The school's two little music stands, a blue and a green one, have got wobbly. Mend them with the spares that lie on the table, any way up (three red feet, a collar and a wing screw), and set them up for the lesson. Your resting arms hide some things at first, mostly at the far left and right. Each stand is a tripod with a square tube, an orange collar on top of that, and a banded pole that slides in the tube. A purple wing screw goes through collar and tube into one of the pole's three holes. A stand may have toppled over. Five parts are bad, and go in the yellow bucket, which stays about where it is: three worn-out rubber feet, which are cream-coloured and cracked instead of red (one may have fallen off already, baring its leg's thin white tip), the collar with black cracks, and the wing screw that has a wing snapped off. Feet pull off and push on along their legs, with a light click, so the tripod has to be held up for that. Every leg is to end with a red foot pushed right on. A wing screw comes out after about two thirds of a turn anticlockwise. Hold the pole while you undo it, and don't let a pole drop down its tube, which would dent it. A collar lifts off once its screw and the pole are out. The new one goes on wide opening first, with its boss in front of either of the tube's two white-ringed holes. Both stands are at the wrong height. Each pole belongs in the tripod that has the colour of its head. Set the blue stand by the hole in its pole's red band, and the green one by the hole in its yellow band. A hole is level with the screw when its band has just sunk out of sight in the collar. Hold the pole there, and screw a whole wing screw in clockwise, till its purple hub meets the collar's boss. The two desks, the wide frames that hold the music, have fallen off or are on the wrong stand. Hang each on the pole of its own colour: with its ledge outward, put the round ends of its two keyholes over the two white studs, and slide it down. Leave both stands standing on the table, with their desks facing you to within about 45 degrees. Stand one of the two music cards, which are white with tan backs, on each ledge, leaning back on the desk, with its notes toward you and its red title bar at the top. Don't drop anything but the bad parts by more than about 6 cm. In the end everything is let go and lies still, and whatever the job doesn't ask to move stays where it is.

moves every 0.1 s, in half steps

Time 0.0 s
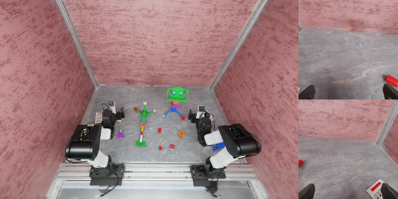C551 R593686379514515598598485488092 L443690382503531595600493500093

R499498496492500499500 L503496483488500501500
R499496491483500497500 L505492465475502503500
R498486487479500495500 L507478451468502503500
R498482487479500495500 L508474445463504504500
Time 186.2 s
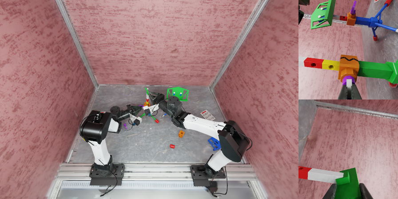C551 R502645379430503572487401492033 L491677376587501550511597479007

L496500498370500427494
L496500498368500424494
L496500498365500424494
L498500497364500422494
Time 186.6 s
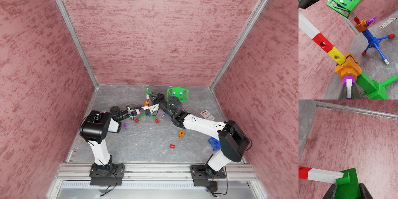C551 R503645379430503572488401492033 L491678375587502549539557428007

L498500497364500422494
L498500497364500422494
L496500498365500424494
L495500496365500424494
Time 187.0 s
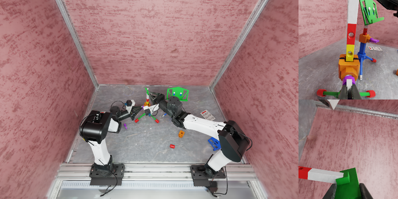C551 R503645379431503572488401492033 L491678375588501548548485413007

L495500496365500424494
L497500495365500424494
L497500495365500424494
L497500495366500425494
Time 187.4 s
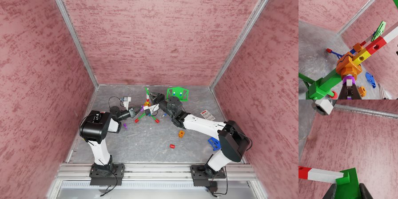C551 R503645379431503572488401492033 L491678375588501548530421446006

L497500495365500426494
L497502495365500426494
L497502495364500425494
L497502495364500425494
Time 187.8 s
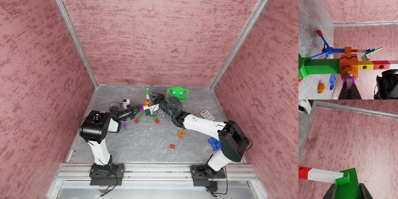C551 R503645379431503572488401492033 L491677374588500547496400507006

L498502497400498446494
L498502497438498468494
L491502494470498485494
L486502490485498493494
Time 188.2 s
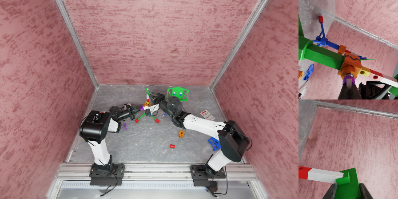C551 R503645379431503572487401492033 L491677374588500548479410538006

L488502489493498497494
L484502487
L480502485
L480500485
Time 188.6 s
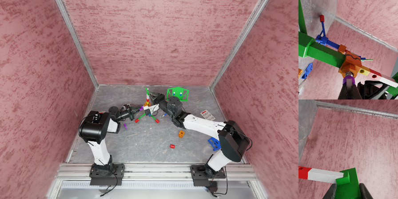C551 R503645379431503572487401492033 L489677374588500548478411541006

L485500489
L492500489
L495500489
L493500490
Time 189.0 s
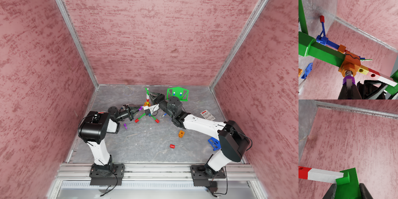C551 R503645379431503572487401492033 L488677373588500548478411541006

L495500489
L495500493
L498500497
L499500498
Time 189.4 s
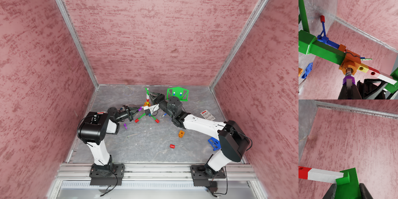C551 R503645379431503572487401492033 L488677372587500549477411541006

hold
R500488500499500498488 L485502489
R500476500 L471504479498502501494
R500466500498500497490 L456508490497496507494
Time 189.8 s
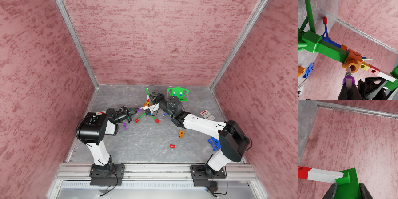C551 R503645379430505572486401493033 L484679371587502550478412542006

R502454499 L455504505500492510494
R503440498 L450500523504488517494
R507428495 L445504534506484523494
R509414496503502505490 L434500542506480530494
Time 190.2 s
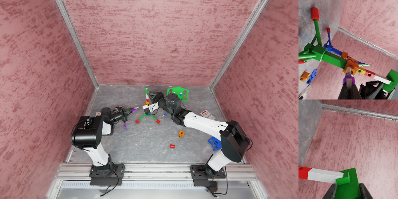C551 R501644379430511570482402497033 L475680373582508556481410540006

R512400496507504510490 L425492546511478536494
R513404498511504512490 L447492535510484527494
R513390498513504515490 L442496529508484531494
R513372498518506519490 L435502522505484535494
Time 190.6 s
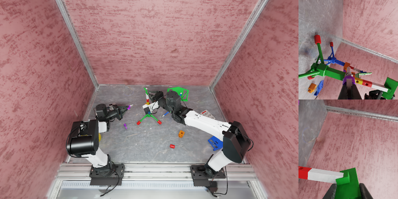C551 R501643379430516569478402501033 L465680377575518564491407536006

R513374498518506519490 L417488517508480543494
R516378498521506522490 L409478513512480548494
R516380498523506523490 L412478496507484551494
R516380498525506524490 L415486484501488550494
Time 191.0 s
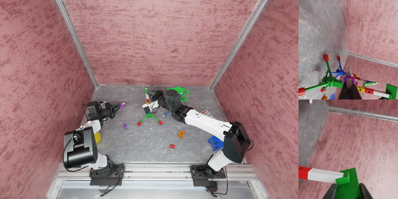C551 R501643379430519569477403503033 L451676377562529573508405530006

R532372507523504523490 L420486466497490551494
R546364514523504523490 L428486453494494551494
R541368510523502523490 L453492462493498539494
R548376520524504520490 L460488454493502539494
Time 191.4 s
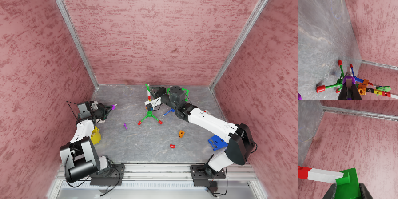C551 R505633379428513569482402500032 L440674371551542575527409532006

R550402526520504515490 L461488444493504542494
R540442526513502508490 L461482452495502535494
R541466527507502503490 L459476453498504543494
R542470529 L457480452497504548494
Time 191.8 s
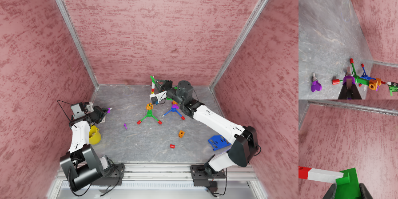C551 R511623383429505570487401494032 L433672363543552574543416534006

R535474522 L448488454498504556494
R522484514 L443490457498504560494
R507498503 L443498462494506561494
R504504502 L443504464491506560494
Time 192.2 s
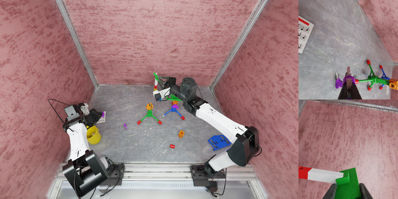C551 R515620386429503571488401493032 L425672356529563572563431535006

R504502502 L445504463488506560494
R502500503 L445504460487508558494
L446502458484510558494
L444500456482512557494
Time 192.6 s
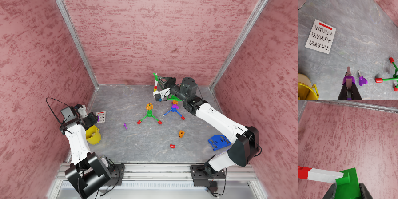C551 R515620386429504570488401493032 L418675349514573567580452536006

R502498503 L448500454479514554494
L451498451477514551494
L463492465483510539494
L469490466484512536494
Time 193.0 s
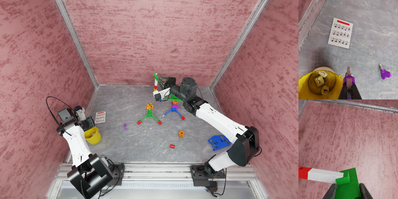C551 R515620386429504570487401493032 L413677342502581558590473534006

L471486469486512532494
L469484470486512532494
L476482480490508524494
L478482483491508521494
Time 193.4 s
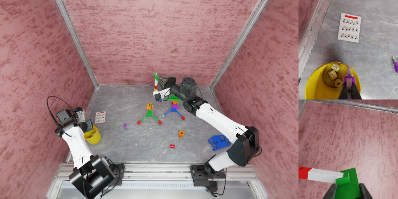C551 R515620386429504570487401492032 L410678338496585553594485531006

L480482485492506520494
L480480485492506520494
L481480487494506519494
L481480487493506517494
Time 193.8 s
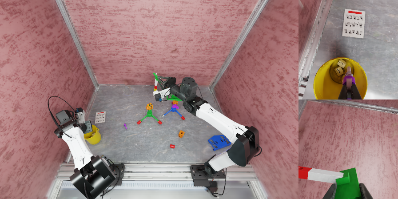C551 R515620386429504570487401492032 L408678335492587549596493528006

L479480488493506517494
L483478493495504513494
L486480498498502511494
L488480501500500507494
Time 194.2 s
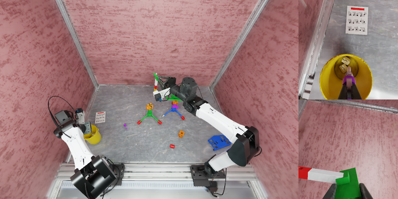C551 R515620386429504570487401492032 L407678334490588547597498525006

L490480503502500506494
L491480501
L492480503
L492482503
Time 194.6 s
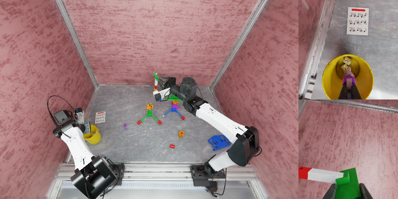C551 R515620386429504570487401492032 L406677334489587547597499525006

L495488503
L498496501
hold
hold
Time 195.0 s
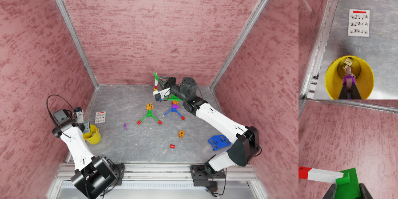C551 R515620386429504570487401492032 L406676334488587547597500525006

hold
L500500500500500500520
L500500500500500500520
L500500500500500500516
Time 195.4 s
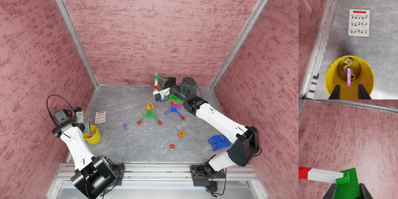C551 R515620386429504570487401492032 L406676334488587547597500525025

hold
hold
hold
hold
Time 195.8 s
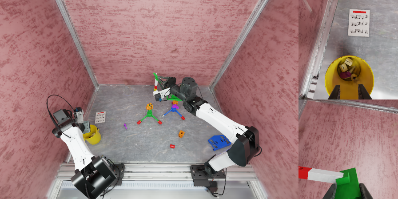C551 R515620386429504570487401492032 L406676334488587547597500525026

hold
L521484509503508498500
L542468517507516495500
L565466530512524496505
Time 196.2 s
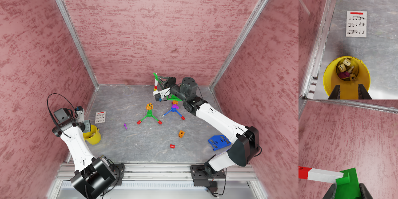C551 R515620386429504570487401492032 L408673335489587549598501521027

L582476540517532493505
L579492535516528491500
L580504537516528488500
L581510538515528487500
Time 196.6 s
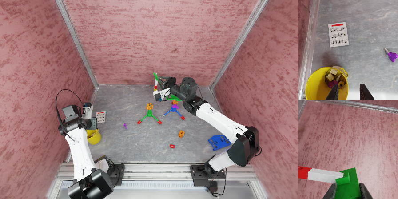C551 R515620386429504570487401492032 L420670340498582557600499504030

L575512537514526488500
L577506539515526490507
L579506542517528490507
L575504540517526490500
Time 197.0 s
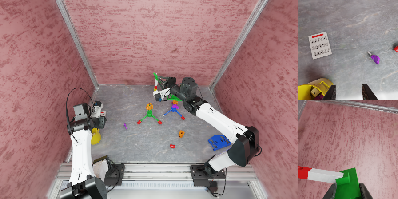C551 R515620386429504570487401492032 L432670346510579561599497488037

L576504542516526488500
L580502544516528488500
L576502542516528488500
L578506541516528488507
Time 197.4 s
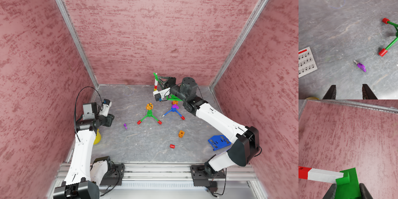C551 R515620386429504570487401492032 L444670351522573564596496472038

L582508543516528488507
L579506539515528490500
L580504541516528488500
L583504542516530488500
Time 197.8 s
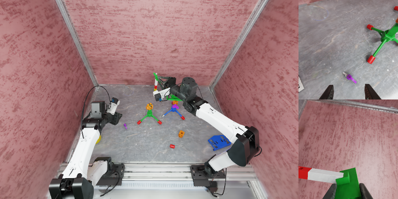C551 R515620386429504570487401492032 L456670356534568565591496458043

L580504537514530488500
L583504537514530488507
L585502538516532488507
L583502534516530488500
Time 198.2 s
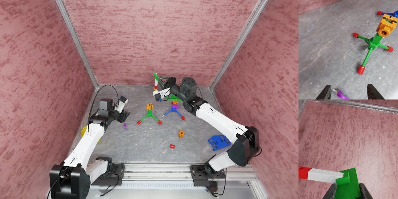C551 R515620386429504570487401492032 L468670361546564562583496444049

L586502535516532488500
L589502535516534488500
L582502530515532490500
L584500532517534490508
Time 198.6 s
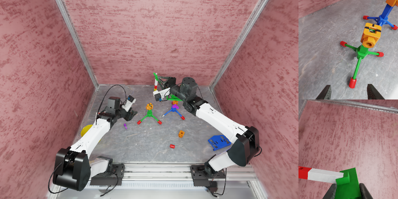C551 R515620386429504570487401492032 L479673365556560557574494433051

L582490533519534492508
L581486531519534492500
L559482525517526493500
L550484519517522493500
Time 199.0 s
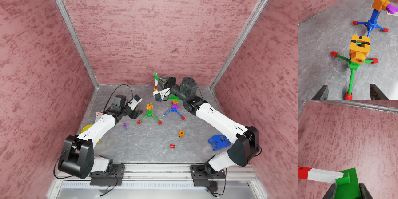C551 R515620386429504570487401492032 L488674369564556552564496424057

L546488517515520494500
L547492518513520494500
L543494516511518495500
L536492513511516495500
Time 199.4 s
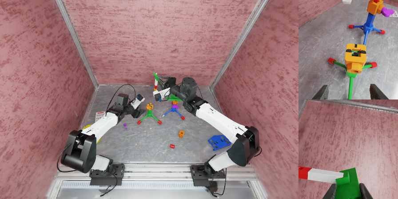C551 R515620386429504570487401492032 L493674371568554549560498420057

L534492510509514496500
L534492510508514494500
L534494510508514494500
L533496509507514495500
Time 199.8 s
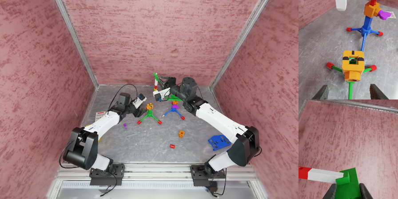C551 R515620386429504570487401492032 L496674373570553548557499418057

L526496506507512495500
L521494505507510495500
L517494503507508495500
L516494501505508497500
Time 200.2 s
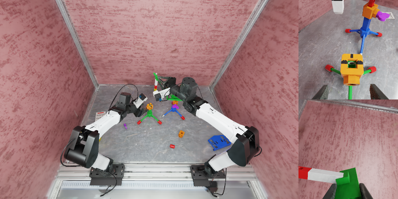C551 R515620386429504570487401492032 L497674373571552547555500417057

L516496501505508497500
L516496501503508498500
L513498501503506498500
L508498501
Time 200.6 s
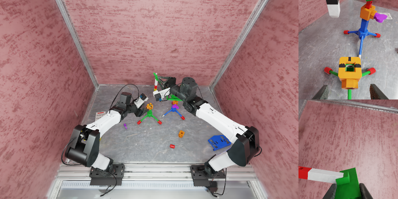C551 R515620386429504570487401492032 L499674373573551546553500415057

L503498500
hold
hold
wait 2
L510508507
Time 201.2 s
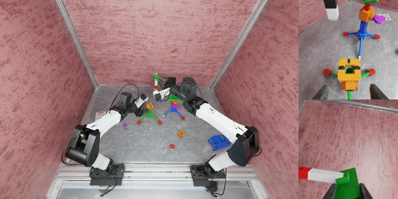C551 R515620386429504570487401492032 L499673373574550546552501415057

L520512515500500500500
L518510515
L514508517
L513502518
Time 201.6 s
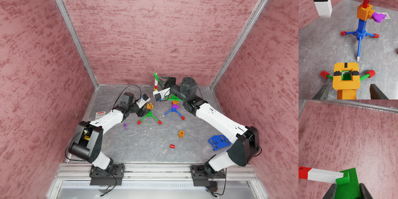C551 R515620386429504570487401492032 L502676374575551543550500413057

L514504520
L509504516
L506504515500494500500
L506502515500494500500
